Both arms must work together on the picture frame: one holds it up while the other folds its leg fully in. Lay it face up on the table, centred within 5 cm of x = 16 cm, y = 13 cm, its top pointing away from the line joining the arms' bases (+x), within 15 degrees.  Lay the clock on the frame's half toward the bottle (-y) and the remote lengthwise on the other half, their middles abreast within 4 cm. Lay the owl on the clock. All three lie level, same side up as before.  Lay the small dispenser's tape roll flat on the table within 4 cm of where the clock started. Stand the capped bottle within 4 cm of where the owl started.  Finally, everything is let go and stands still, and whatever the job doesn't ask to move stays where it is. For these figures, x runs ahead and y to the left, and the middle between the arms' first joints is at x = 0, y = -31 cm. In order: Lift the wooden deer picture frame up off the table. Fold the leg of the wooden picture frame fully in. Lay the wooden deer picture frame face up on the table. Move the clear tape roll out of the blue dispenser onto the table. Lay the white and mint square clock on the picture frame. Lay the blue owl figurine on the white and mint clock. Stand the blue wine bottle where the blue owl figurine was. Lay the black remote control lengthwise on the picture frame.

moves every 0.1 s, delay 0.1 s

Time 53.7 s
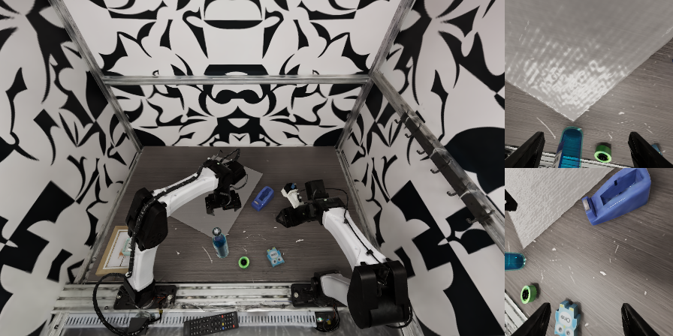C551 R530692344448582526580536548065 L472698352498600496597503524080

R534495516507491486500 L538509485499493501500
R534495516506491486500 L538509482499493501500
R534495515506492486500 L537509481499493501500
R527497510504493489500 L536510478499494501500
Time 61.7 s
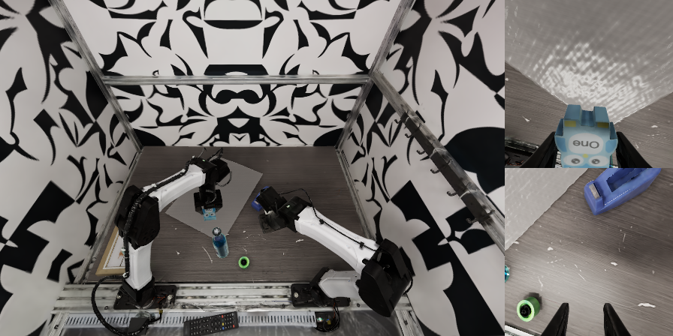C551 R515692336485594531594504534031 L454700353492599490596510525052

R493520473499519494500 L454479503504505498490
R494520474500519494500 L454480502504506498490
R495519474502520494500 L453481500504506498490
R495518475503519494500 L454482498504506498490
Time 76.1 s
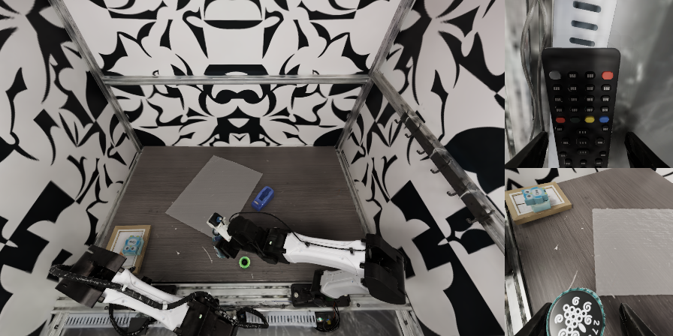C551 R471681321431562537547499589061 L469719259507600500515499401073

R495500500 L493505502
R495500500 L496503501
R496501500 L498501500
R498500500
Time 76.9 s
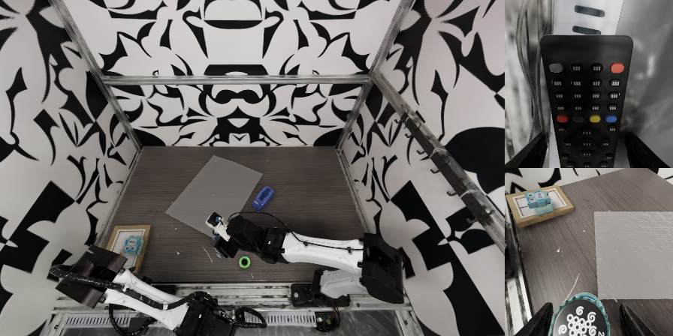C551 R469681321429561536546500589061 L468720260505600501515500401073

R500500500500500500460 L500500500500500500460
R500500500500500500460 L500500500500500500460
R500500500500500500460 L500500500500500500460
R501500500500500499470 L500500500500500500460
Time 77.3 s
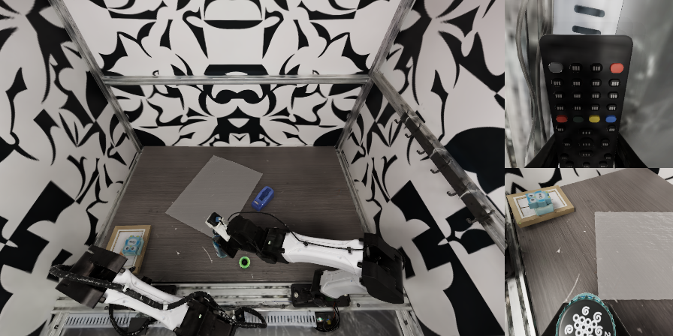C551 R469681321429560536545500589030 L468720260505600501515500401047

R501500500500500499470 L500500500500500500460
R501500501500500500470 L500500500500500500460
R501484500 L499485501
R501468500 L499469502
R508454499499504500490 L496456511500498498490
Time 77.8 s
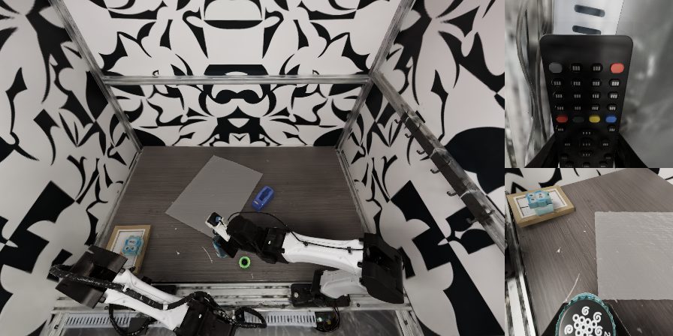C551 R470681321430562536545500589030 L467720260504600501515500401047

R512440498500507502490 L498446518499496494490
R519434498501511507490 L494451528499494492490
R522429499503515512490 L489460536499492493490
R520433499504516514490 L487470535500493495490
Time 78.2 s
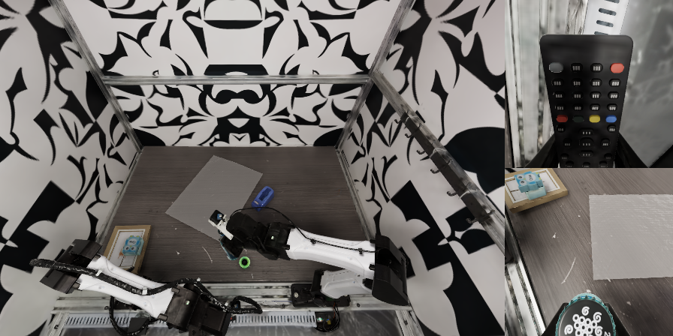C551 R477677320439571536550499587030 L466707265510599499519497402047

R524442499504518513490 L484476535501493495490
R529450501503520513490 L480480535501493494490
R532454502504521512490 L479481536501492494490
R536457503505522513490 L478479536502491493490
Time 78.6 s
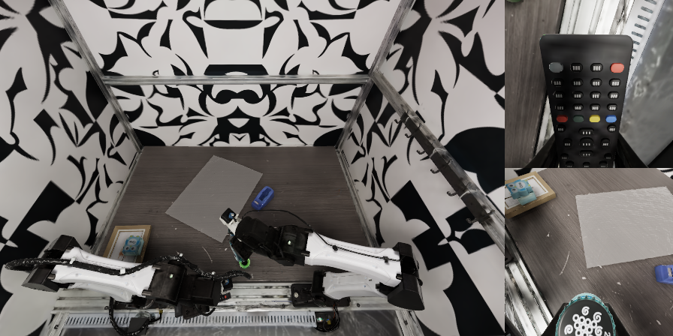C551 R485670317443570543559499581030 L462700275516599500528496404047

R539462504505523512490 L479478534502491492490
R540467505505523511490 L478479532502492493490
R543475506506524510490 L476480532503491494490
R546482507506524508490 L476481532503490495490
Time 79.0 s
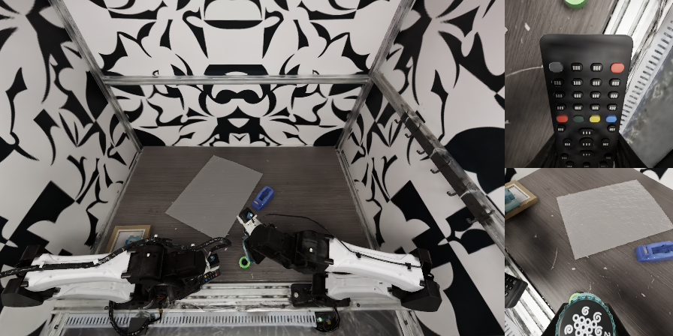C551 R498665315450569553573500568030 L454693288524597506542495409047

R545487508507524507490 L477482529503491495490
R544492509507523507490 L477481530504489495490
R542495510509522507490 L478480530505489496490
R537496511509520507490 L481480528505490496490
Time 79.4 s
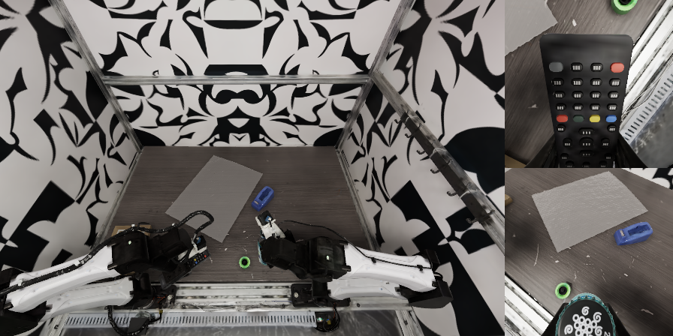C551 R511668314460568561583498556030 L445690299524596513556497417047

R531499512509518506490 L481480529505489497490
R524502513509516507490 L479481530505487498490
R518501512509513507490 L481482527505489498490
R511497511509510507490 L477483526505489499490
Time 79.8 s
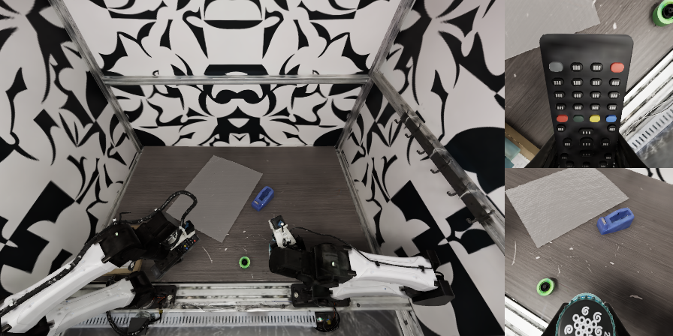C551 R520674314469568566589496546030 L436687308520596520570501428047

R505491510509508508490 L474485525504488500490
R501488511509506508490 L475486523504489501490
R500488510509506508490 L473486520504489502490
R498487511509505509490 L469487518504488503490
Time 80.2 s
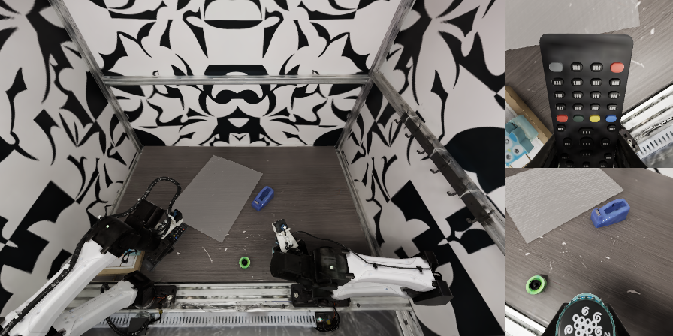C551 R523679314472569567590495543030 L427686314513596523580503440047

R498486511509505509490 L468487517504488503490
R498486511510505509490 L465488514503488504490
R498488510509505508490 L462488513503488504490
R499489510508505506490 L463489512503488505490
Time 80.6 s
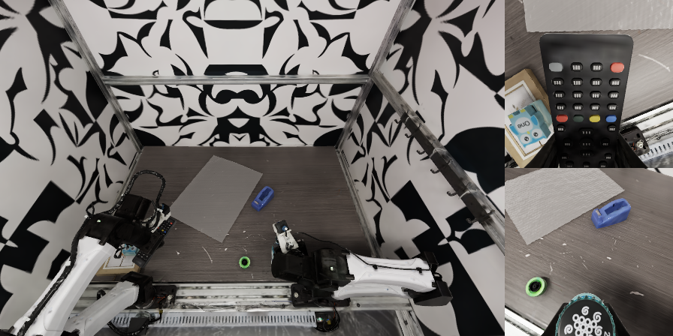C551 R523681315470567568590497543030 L415685318505597523589506455047

R499490509508504506490 L461489510502489505490
R499492508507504505490 L459489508501489505490
R500494507506504504490 L458488508501488505490
R501496506505503503490 L458489507500489505490
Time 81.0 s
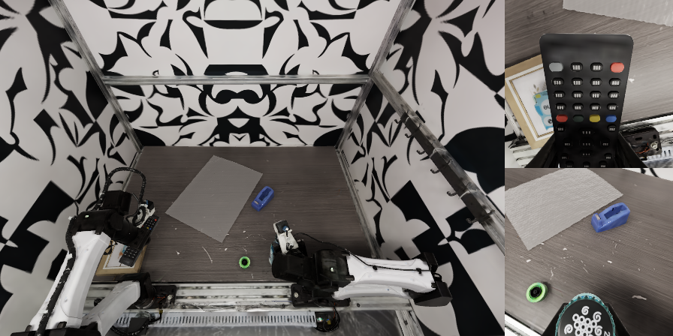C551 R522681316469564570591499541030 L402685319496598519595509471047

R501498505505503503490 L457490506499489504490
R502499505505503502490 L456490506499489504490
R503499504504503501490 L455493506499489503490
R503499503503502500490 L455495507498490503490
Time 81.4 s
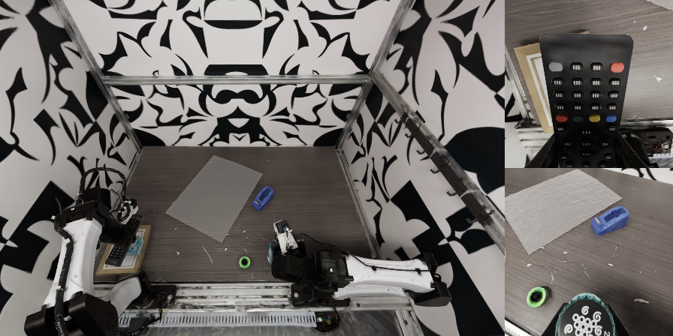C551 R521681316468562572592500540030 L389686318493599510599509486047

R503499502502502500490 L456496507499490503490
R503499502502502500490 L457502508498491503490
R503499502502502500490 L457509508498491502490
R503499502 L462510507498492502490
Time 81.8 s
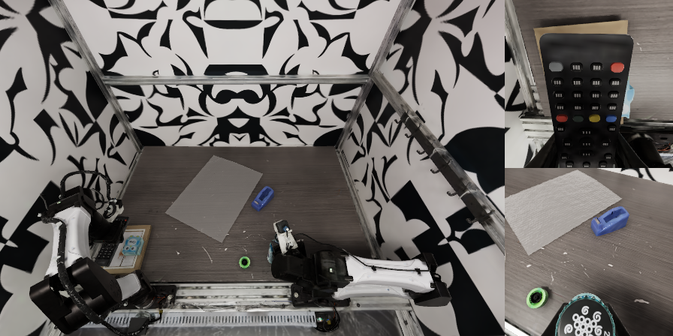C551 R521681317468561572592500540030 L377689318494600501600506498047

R503499502 L467517508499494502490
R503499502 L473520508501495503490
R503499501 L477523507501496503490
R502499501 L484525505501497502490
